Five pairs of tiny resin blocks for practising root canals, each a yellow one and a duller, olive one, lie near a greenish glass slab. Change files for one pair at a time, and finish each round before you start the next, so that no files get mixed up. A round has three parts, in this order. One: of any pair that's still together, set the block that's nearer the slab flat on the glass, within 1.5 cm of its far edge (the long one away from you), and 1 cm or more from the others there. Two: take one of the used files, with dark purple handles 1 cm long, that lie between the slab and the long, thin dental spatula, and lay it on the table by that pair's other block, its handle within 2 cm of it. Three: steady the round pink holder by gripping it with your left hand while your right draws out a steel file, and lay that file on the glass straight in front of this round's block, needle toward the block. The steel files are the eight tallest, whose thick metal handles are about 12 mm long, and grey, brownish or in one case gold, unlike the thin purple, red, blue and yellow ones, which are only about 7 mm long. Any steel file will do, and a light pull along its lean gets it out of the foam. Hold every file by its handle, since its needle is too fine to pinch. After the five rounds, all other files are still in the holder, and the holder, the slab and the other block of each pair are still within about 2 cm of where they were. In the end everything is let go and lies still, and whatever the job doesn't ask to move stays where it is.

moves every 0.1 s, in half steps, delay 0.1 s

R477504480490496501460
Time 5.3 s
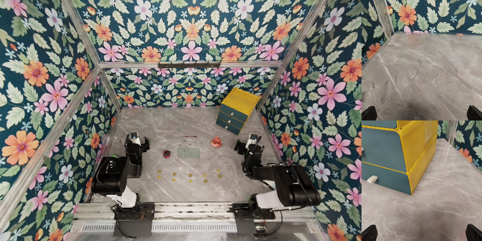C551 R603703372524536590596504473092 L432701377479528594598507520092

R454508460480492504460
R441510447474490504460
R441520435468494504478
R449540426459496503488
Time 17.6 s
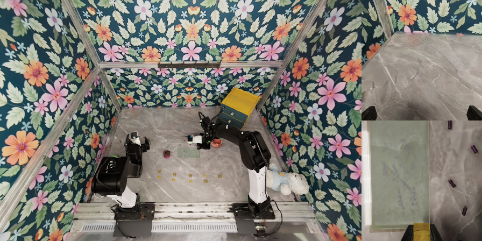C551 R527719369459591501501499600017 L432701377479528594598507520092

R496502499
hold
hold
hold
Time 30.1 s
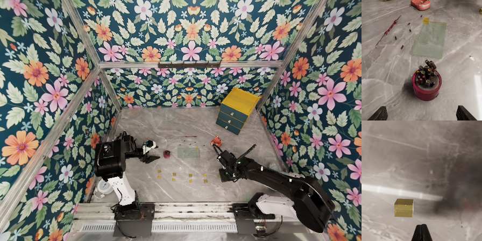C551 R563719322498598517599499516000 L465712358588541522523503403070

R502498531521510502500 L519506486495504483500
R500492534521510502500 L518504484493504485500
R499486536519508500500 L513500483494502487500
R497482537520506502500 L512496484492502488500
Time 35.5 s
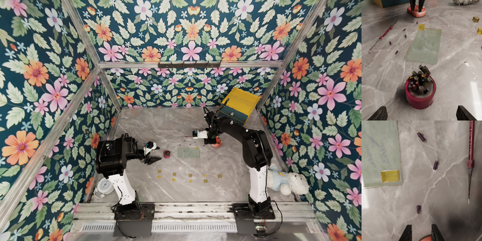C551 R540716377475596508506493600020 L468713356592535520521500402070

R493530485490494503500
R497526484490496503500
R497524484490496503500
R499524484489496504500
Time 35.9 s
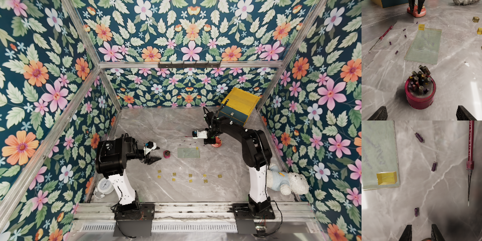C551 R540717377475596509507493600020 L468713356592535520521500402070

R499524484489496504500
R499522484490496503500
R498514488492496502500
R498502494
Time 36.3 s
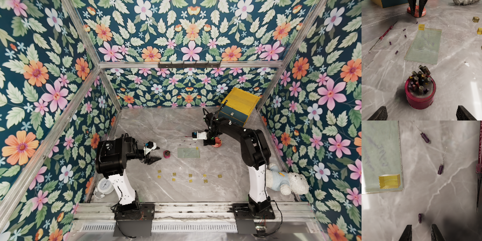C551 R539720376473596505505496600020 L468713356592535520521500402070

hold
R500496500
R502496499
R503496501
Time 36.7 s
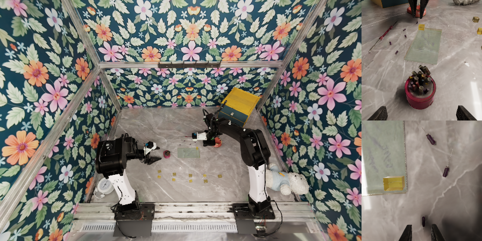C551 R539720375472596503504497600020 L468713356592535520521500402070

R501496502
R501496502
R501496504
R501498504
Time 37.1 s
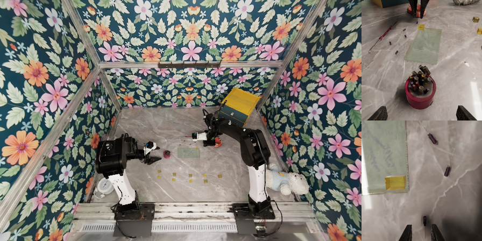C551 R539720375472596503504498600020 L468713356592535520521500402070

R501498504
R501498504
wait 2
R507502502
R512504505
R508512504499498498500
R503518501
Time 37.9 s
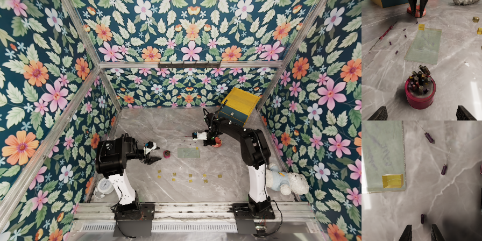C551 R540720376472596504504497600020 L468713356592535520521500402070

R494522500
R492522501497496499500
R490520503
R491520505
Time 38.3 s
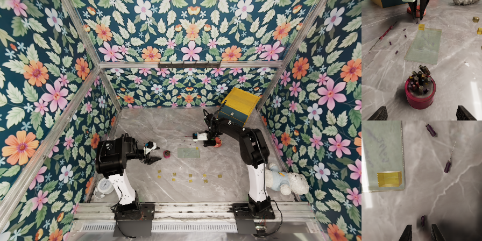C551 R540723376473596501504500600020 L468713356592535520521500402070

R492514502
R492512502
R492508502
R494508500
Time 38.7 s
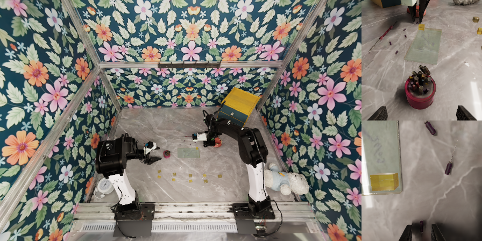C551 R540724376473596501503500600020 L468713356592535520521500402070

R494508500
R495508497
R496508499
R495508497
R497508497
R499508496
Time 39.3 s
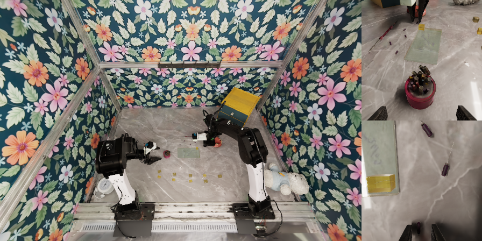C551 R540724377473596502503498600020 L468713356592535520521500402070

R498508494
R499506496
R499502496
R499502496
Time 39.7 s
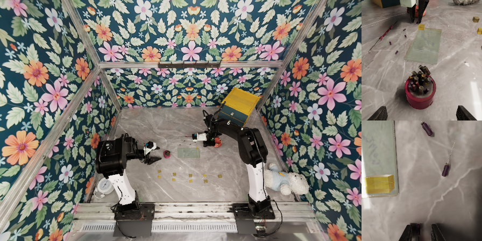C551 R540725377473596502503499600020 L468713356592535520521500402070

R499502496
R499502496
hold
R499502496
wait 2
R499502496498500501481
R499502496498500501481
R500502500499500498494
hold
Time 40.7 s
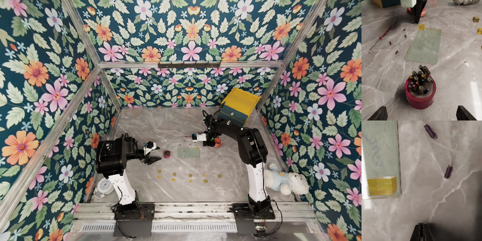C551 R539725376473596502503499600002 L468713356592535520521500402070

hold
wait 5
R504494499
R503486497
R503458497
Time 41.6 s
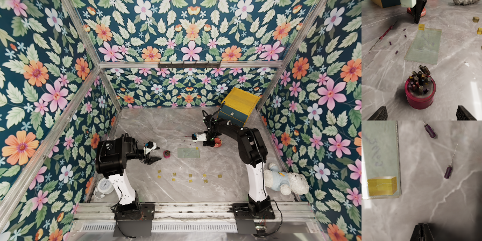C551 R539725376473596502503499600003 L468713356592535520521500402070

R503432497
R503434501
R502444506
R505458503
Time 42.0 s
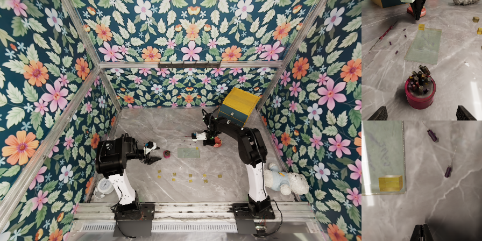C551 R539721376474597499502501600003 L468713356592535520521500402070

R505462503
R502462506505502503499
R501460508506502504499
R501462510506502504499
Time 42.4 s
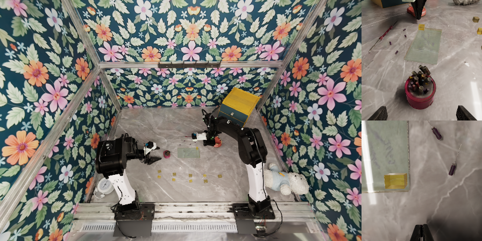C551 R540721375475597497502503600003 L468713356592535520521500402070

R501466510508502504499
R498474507506500504499
R499488503
hold
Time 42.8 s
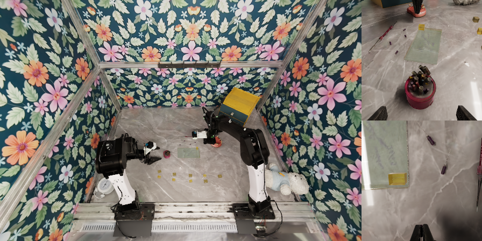C551 R539716376474596501502499600003 L468713356592535520521500402070

R500506500
R500506500
R500506500
R500506500
R500504500
R500506500
R500506500
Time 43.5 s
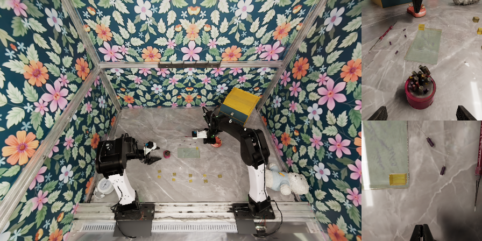C551 R539716376473596501502500600003 L468713356592535520521500402070

R500506500
R500506500
R500506500
R500504500
R500506500
R500504500
R500504500
R508486485500514500499
R514466470500528500499
R523466453500542500499
